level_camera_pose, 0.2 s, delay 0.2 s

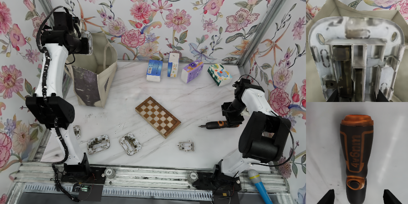R 375 777 410, 0 100 2, 11 2 -99, 62. L -331 545 671, -4 71 70, 100 3 2, 42. Camera 859, 0 83 55, 100 0 0
R594694352500600502511502401062 L417636418496571570600503502042

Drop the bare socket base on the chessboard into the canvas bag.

R594694352500600501511501401062 L417635420497568574600501504069
